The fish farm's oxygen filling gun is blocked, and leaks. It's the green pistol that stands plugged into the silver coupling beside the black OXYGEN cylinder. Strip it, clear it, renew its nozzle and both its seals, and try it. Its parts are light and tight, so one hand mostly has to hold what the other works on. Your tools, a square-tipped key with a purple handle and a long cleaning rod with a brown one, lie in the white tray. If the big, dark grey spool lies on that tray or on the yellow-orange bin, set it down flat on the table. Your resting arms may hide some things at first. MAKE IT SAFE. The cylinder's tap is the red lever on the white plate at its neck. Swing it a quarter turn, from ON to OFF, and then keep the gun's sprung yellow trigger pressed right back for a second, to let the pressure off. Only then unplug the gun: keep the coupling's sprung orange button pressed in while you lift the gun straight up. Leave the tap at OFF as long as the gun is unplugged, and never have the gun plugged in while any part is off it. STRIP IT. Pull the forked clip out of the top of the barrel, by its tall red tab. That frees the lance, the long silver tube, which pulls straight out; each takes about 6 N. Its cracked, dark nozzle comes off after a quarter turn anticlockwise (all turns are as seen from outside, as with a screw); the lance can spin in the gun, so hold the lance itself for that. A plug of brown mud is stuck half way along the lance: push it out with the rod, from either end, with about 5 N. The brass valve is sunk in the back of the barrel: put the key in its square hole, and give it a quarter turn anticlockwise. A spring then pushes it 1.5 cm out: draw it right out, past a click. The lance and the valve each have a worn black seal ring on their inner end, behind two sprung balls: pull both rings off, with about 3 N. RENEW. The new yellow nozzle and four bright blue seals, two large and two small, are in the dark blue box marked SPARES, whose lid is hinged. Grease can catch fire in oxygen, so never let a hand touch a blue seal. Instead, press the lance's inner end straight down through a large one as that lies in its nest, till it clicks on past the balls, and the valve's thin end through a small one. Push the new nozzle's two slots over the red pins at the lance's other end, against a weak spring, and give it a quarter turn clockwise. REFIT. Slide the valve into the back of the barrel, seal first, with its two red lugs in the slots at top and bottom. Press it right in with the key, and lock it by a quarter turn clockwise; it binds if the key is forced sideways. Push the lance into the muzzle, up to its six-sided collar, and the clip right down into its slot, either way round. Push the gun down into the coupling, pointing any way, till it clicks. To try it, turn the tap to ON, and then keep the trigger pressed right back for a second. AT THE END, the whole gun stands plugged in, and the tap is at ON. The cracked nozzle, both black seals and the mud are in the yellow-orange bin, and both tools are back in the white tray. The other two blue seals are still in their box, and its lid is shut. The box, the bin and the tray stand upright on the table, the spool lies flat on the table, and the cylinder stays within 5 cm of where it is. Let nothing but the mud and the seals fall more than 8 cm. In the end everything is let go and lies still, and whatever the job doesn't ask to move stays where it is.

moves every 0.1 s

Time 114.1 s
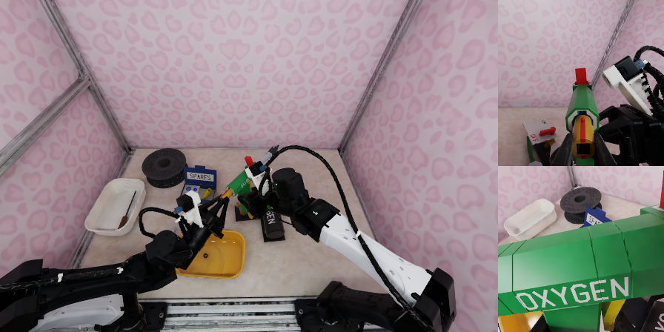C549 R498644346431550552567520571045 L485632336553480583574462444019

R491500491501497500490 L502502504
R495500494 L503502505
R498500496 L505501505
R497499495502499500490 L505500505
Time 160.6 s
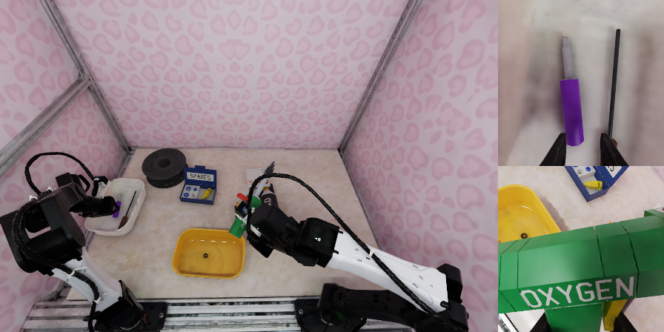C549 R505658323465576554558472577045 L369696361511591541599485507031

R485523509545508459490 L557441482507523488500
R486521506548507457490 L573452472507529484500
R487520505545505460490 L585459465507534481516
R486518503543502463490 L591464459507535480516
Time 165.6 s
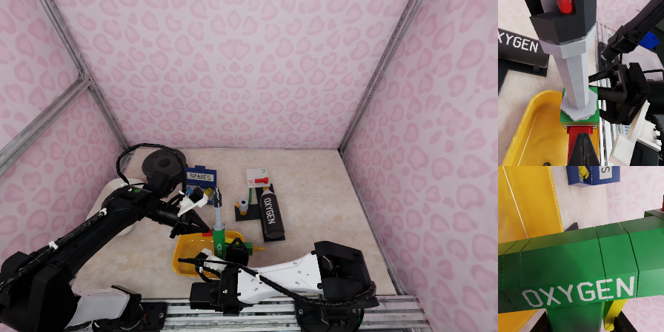C549 R494676319502545589516411544045 L472659323587547485507459409000

R500497502 L499503500
R499497502 L499502500
R499497502 L499502499
R499497501
R499497501
R499497501
R499497501
R499497501
R499497501
R499497501
R499498501
R499498501 L499501499499500500540
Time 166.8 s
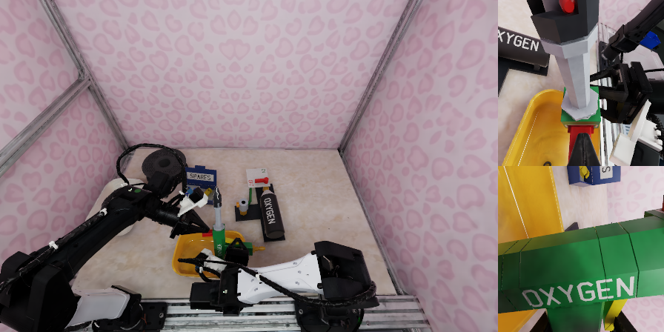C549 R494676319502545589515411544045 L472660323587548486507459409008

R499498501 L500501499499500500540
R499497501 L500501499499500500525
L503494502502501497500
R504503498498499496490 L504490504503501495500
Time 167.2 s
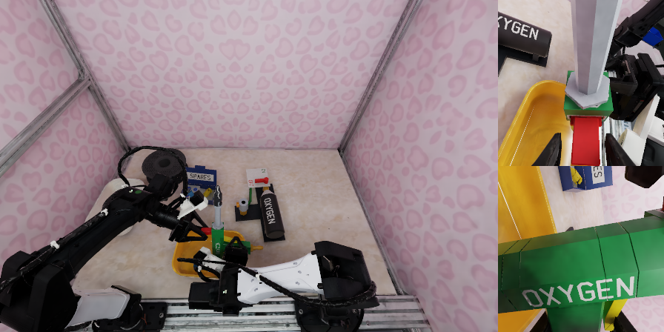C549 R492675319500542591520411541045 L470662322585551485510456411040

R504504498498499496490 L505490504503501495500
R504504498498499496490 L505490505503501495500
R504504498498499496490 L505490504503501495500
R503504499498499497490 L505491504502501494500
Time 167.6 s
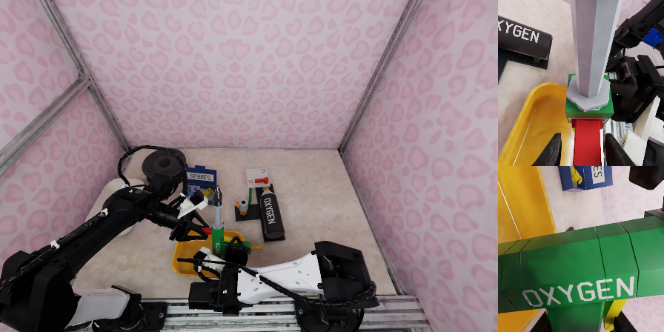C549 R492675319500542591520411541045 L471662322586549485509457410040

R503504499498499497490 L505492503502501493500
R503504499498499497490 L502498502500500495500
R502504498 L500504500498499496500
R502505498 L498507498496499499500
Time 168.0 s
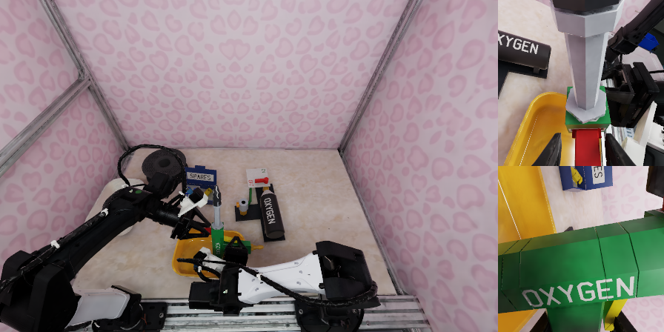C549 R492674319500542591518411541045 L472660323588545485506459409040

R502505499 L497509496495499501500
R502505499 L497508496495499502500
R502504499 L497507496496499502500
R501502499 L497507496496499502500
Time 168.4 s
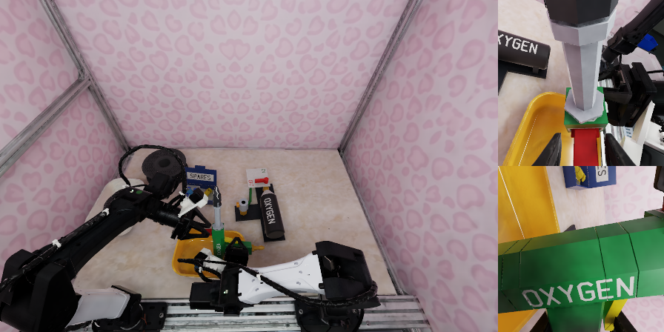C549 R493675319501543590516411542045 L472660323588545485506459409040

L497507496496499502500
L497507496496499502460
L497507496496499502460
L497506497497499501483
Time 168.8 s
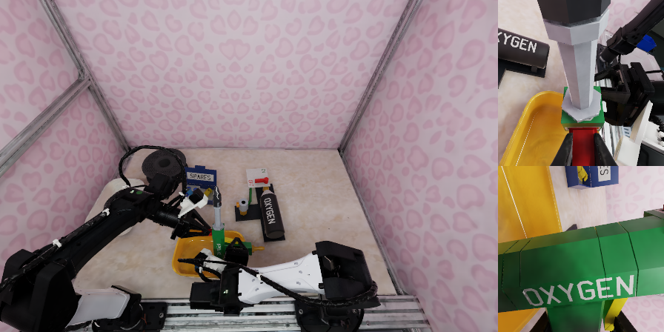C549 R493676319501544590516411544045 L472661323588544485506457410019

L497505498498499502483
R500498501 L498504498498500501483
R500497502 L498503499
R500497502 L498503498
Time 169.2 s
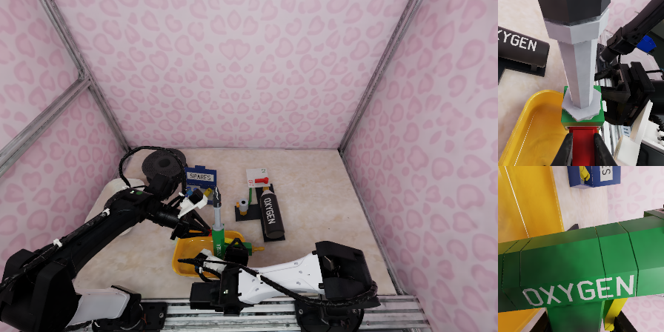C549 R493676319501545589516412544045 L472661322588544484506456410019

R499497501 L499503499
R499497501 L499503499
R499497501 L499503499
R500498501 L499503499
R500498501 L499503500
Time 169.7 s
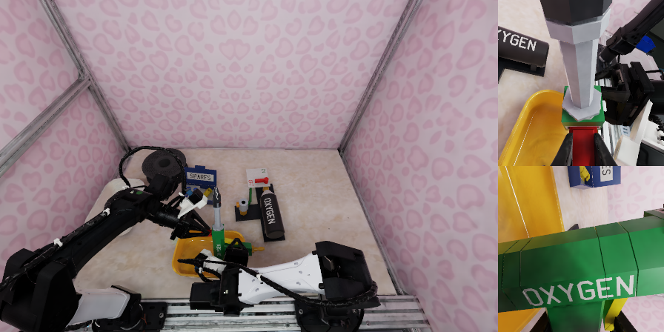C549 R493676319501545589515412544045 L472661322588544484506456410019

R500498501 L499503500
R500497501 L499502500
R499497501 L499502500
R499497502 L499502500
R499497502 L499502500
R499498501 L499502500
R499498501 L499502500
R500498502
R499498502
R503498502502501500490 L498503499499499503490
R506498502501502498490 L497505498498499504490
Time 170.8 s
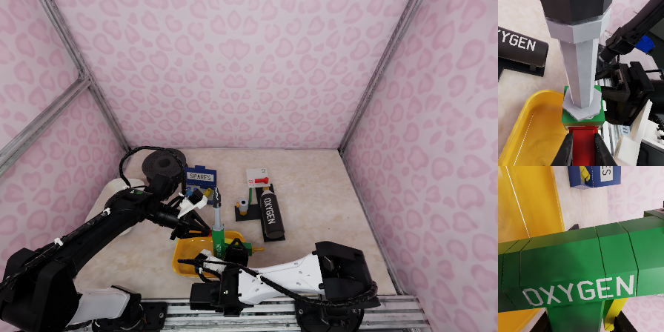C549 R493676318501545589515412544045 L472661322588544484505456410019

R509499503501503498490 L495507498498498505490
R512499504501503497490 L493509498497497507490
R513499505501503497490 L492510497497497507490
R513500506501504497490 L491510497497498507490
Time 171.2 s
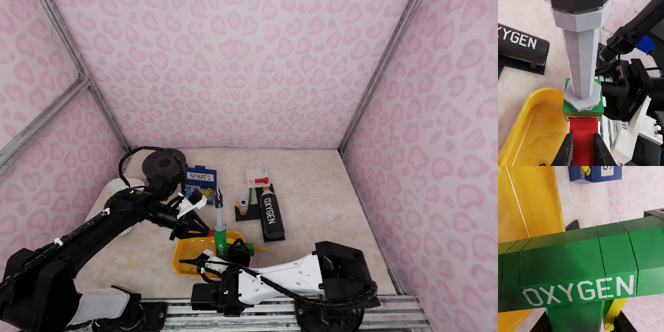C549 R495676319503545589514411544045 L471662322588544484507455411019

R511499506501503498490 L490508495497499506490
R510499506501503498490 L489508494497499506490
R503499505501502501490 L488505492498501504490
R498498504501501503490 L487501490498503502490
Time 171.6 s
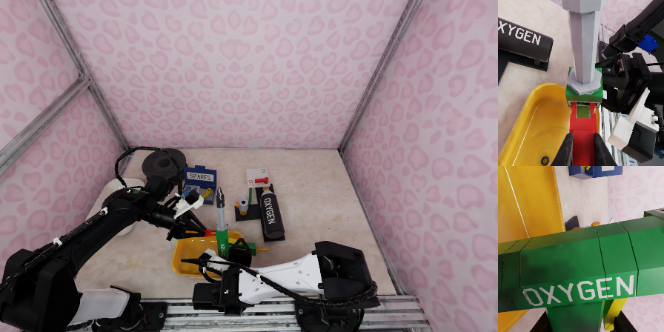C549 R497677319505544589514411544045 L468663322588545486509455411019

R494497503501500504490 L484499490498503501490
R490497501500499504490 L484495491500504499490
R487501495497496502490 L487487499505504495490
R487504493495495501490 L488482504508503493490
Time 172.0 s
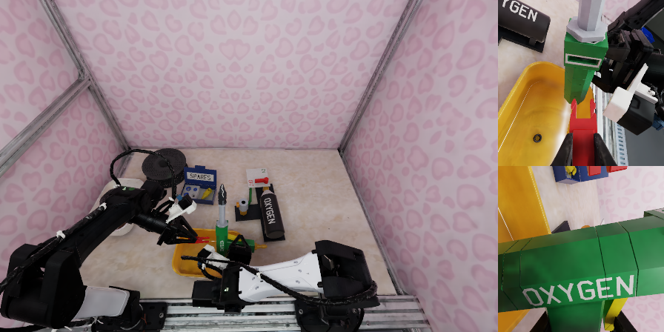C549 R495674321504539592520410538045 L461666319586548481510449415019

R489505493494496499490 L494482508509502493490
R492506492494496497490 L499483511510501493490
R494506492493496496490 L503484511510501494490
R495507492493496495490 L504484511509500494490
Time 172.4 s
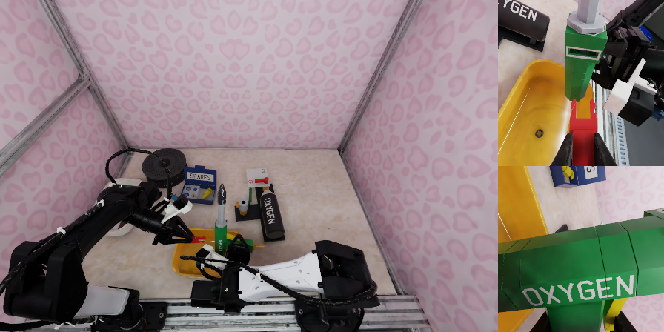C549 R494674321503539592522410537045 L459665319586548481509450414019

R495507492493496495490 L505484511508500494490
R495507492493496495490 L505484511508500494490
R496508493493496496490 L505484511508500494490
R498509494493497496490 L505484511507500495490
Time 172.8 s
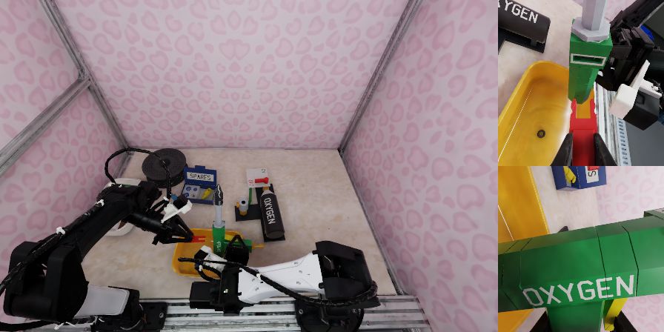C549 R493673320501539592519410538045 L459665319586548482508452413019

R500510495494498497490 L505486510506500495490
R500508496495499499490 L505489507504500495490
R500506497496500500490 L504493503503500495490
R500504499 L503495502502500496490
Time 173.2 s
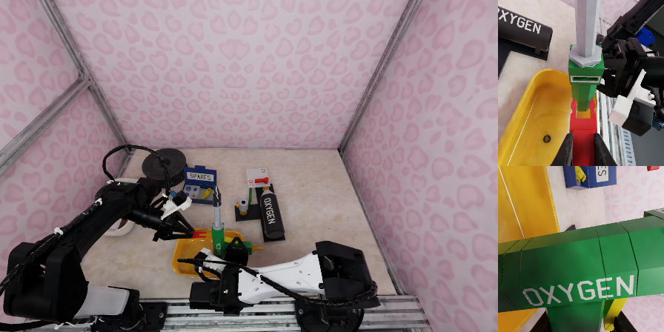C549 R493675319501544590516411543045 L460662321587546484507455411019

L502497501
L501498501
hold
hold
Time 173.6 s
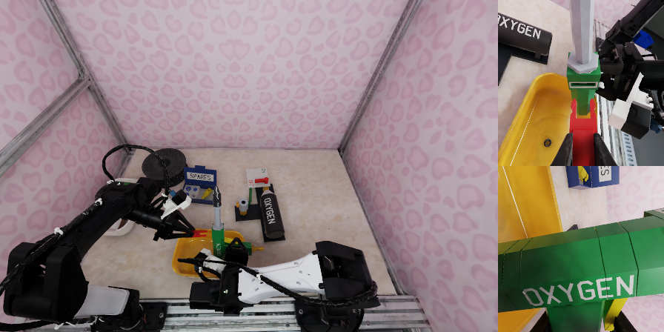C549 R493676319501545589516412544045 L460661322588544484506456410019

hold
hold
L493502504503499502490
L485504508506499503490
L475507531515490505490
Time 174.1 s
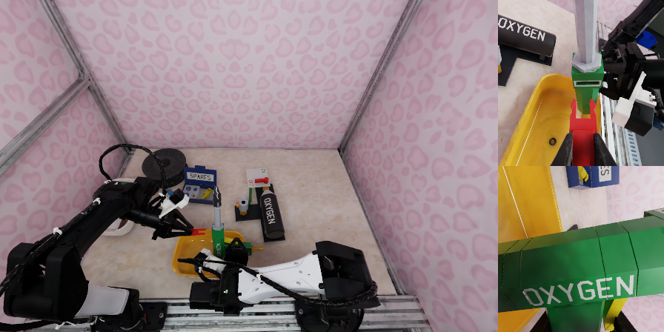C549 R493676319501545589516412544045 L458661324589544489508460409019

L469510551522483507490
L463525563527478509490
L460538567530476510490
L462552559526477510490
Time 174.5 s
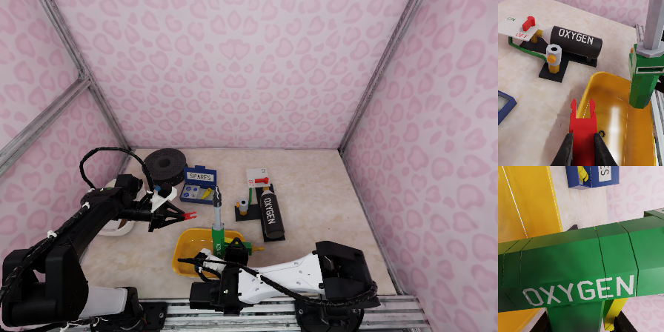C549 R493676319501545589517412544045 L448668340587547518529482406019

L466555556525479510490
L470555550522481509490
L472556546520483508490
L477553536516485507490
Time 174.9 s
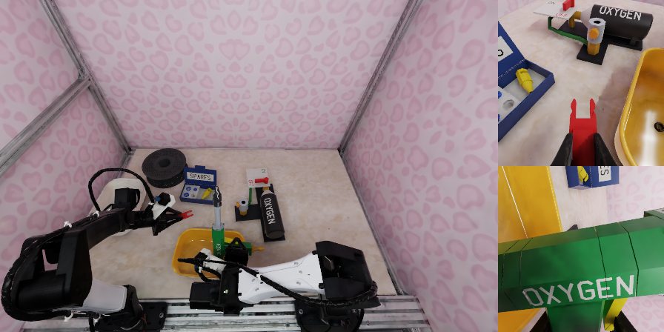C549 R493676319501545589517412544045 L440688349580546537544496410019

L481546529513488506490
L487539521510492505490
L490537515507494505490
L492531509504495504490
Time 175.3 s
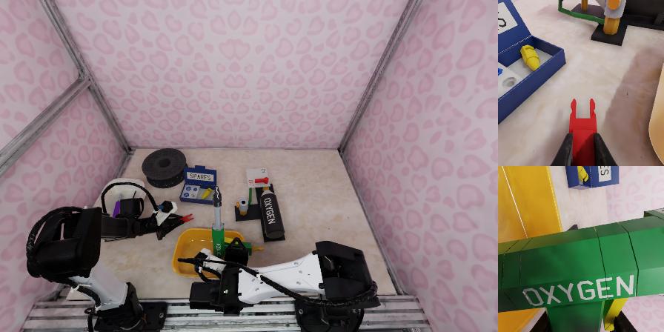C549 R493676319501545589517412544045 L438701353578545543547500412019

L493525505501495504490
L493515503500495504490
L494510501499495503490
L494509500498496503490
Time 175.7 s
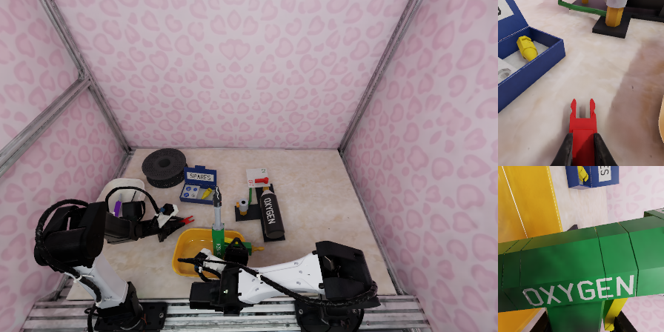C549 R493676319501545589517412544045 L438704353578545543548501412019

L494509500498496503490
L494508501498496503518
L495508501498496503518
L495508501498496503515
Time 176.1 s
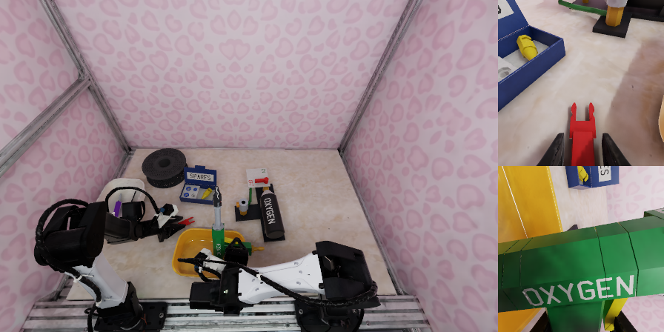C549 R493676319501545589517412544045 L438705353578545543548501412035

L495508501498496503500
L495507500498496503500
L496506500499497503500
L497503500
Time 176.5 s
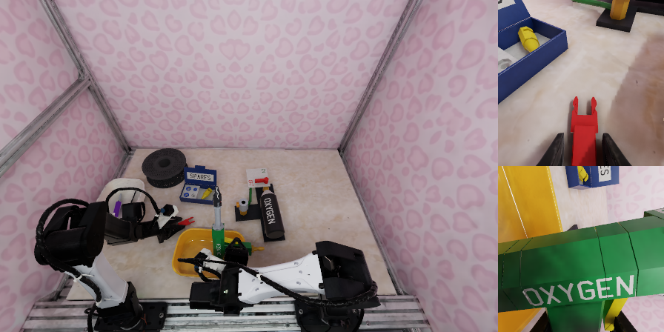C549 R493676319501545589517412544045 L437706353576548545550501414035

L498501501
hold
hold
hold
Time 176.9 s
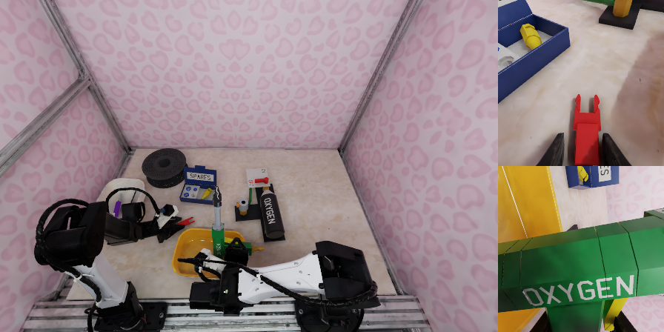C549 R493676319501545589517412544045 L437707353575548545551501414035

hold
R504500503494501501490 L500492491496501498500
R507500507487501503490 L499485482492502496500
R516490521478502511490 L500466480488500492500
R523480532471503519490 L503449481486498489500
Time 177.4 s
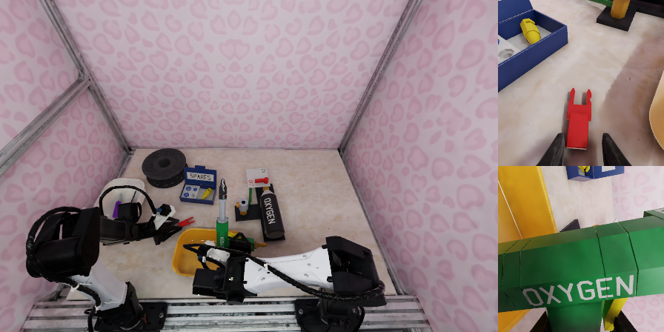C549 R497673325504553585523417551045 L435703349575550544553494416035

R525466545474499528490 L518438483485497484500
R521462550479494533490 L532435481483495480500
R517460550490487533490 L545436475480494477500
R511455549500482532490 L551436471479493475500
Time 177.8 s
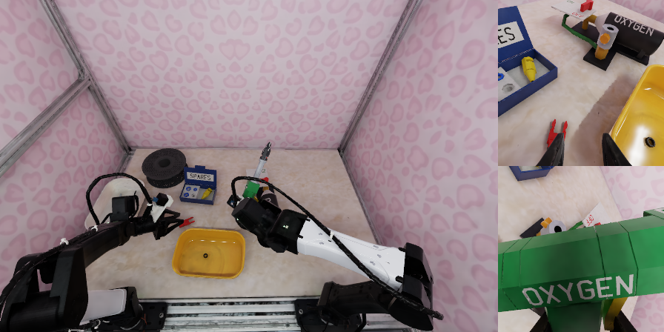C549 R514658345495565576553437557045 L443683345579543544556479420035

R510447544511478529490 L552439466476490473521
R509436542520477528490 L550442467474487473521
R511425535530475523490 L548443469473484472511
R515415530538475519490 L545442473473481472500
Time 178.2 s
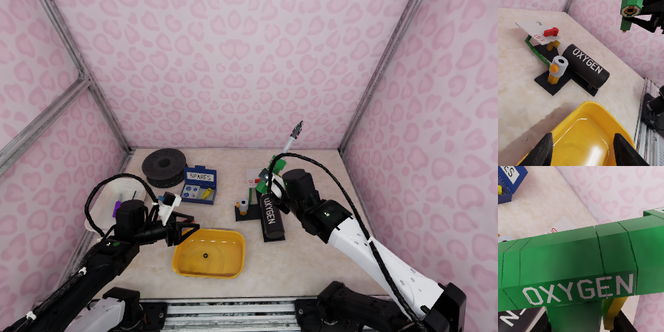C549 R530645360481553583563442552045 L462664331586532540551450430055

R519408518545475511490 L543440475473480470500
R521402509551476505490 L541438477474479469500
R522398494556477495490 L541437478473479468500
R522395483560478488490 L541430479475479466500
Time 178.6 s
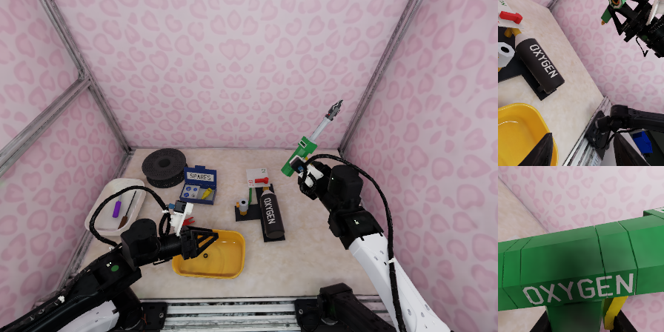C549 R549627365478523595563429532045 L480652316589522539541423451055

R519397464564481475490 L542422478477480466500
R516400450566483465490 L542416477478481465500
R505411433566487452490 L540419478480484468500
R497421422565492442490 L537424477482487470500
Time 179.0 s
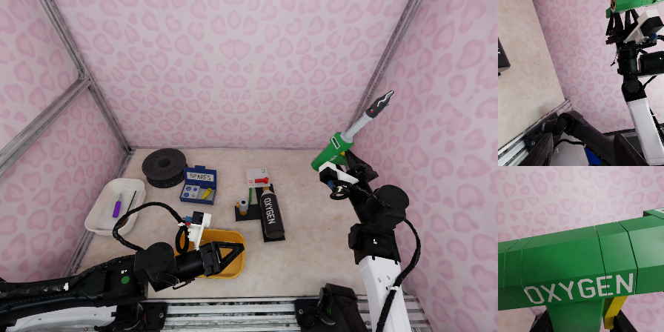C549 R567606356481481596542410490045 L499637301591513539525407472055

R479444416559497431490 L524440485488491477500
R467463414553502423490 L514453491493494483500
R456490423543507417490 L503464498497496488500
R450510432535512413490 L500471499500498491500
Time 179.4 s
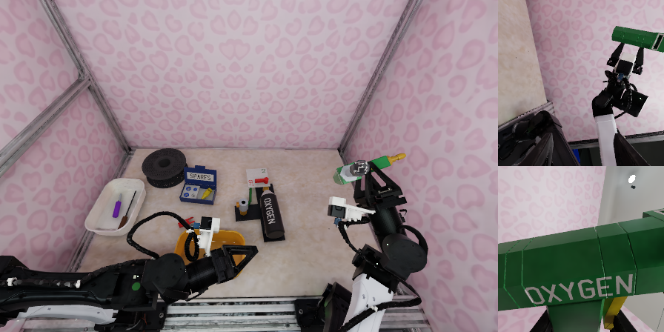C549 R569594333472452583478419446045 L506630297590508543518404480055

R451535451523517415490 L498474499501499492500
R455552466515521419490 L498474499501500492500
R462554479507519433490 L498474499501500492500
R473551489501517448490 L498474499501500492500
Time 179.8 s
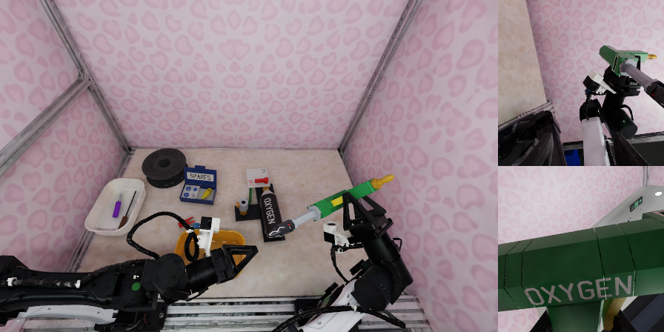C549 R559604322461460583422467447045 L506630297590508543518404480055

R486536497499510469490 L498474499501500492500
R495524500497505485490 L498476499501500493500
R499516503496501495490 L498481499501500494500
R502514504496500498490 L498488499501500497500
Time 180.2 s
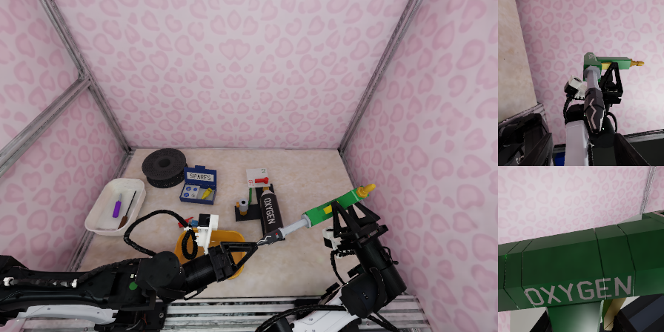C549 R556607320460465585413484453045 L505625297590502543512403480055

R504514505495500500490 L499496499
R506514505495500500490
R506514505495500501490
R506514505495500501490
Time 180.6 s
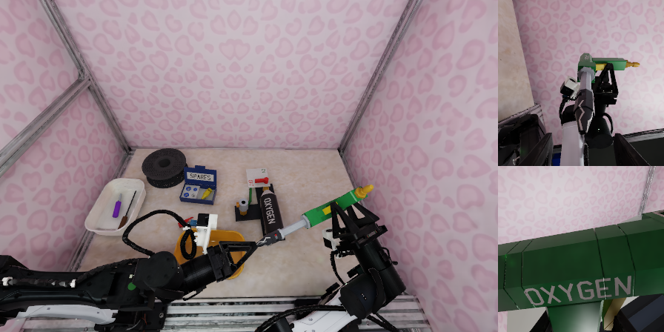C549 R556608320459466585413485453045 L505623297590501543511403480055

R506512505495500502490
R505508504496500502490
R503504503
R502502502
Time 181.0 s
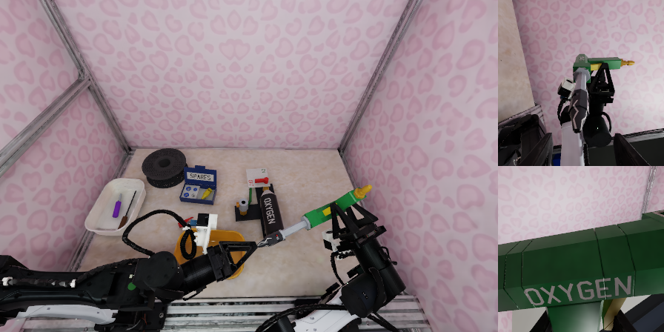C549 R557611321460469586413482453045 L505623297590501543511403479055

R502501501
hold
R498499499
R497499499
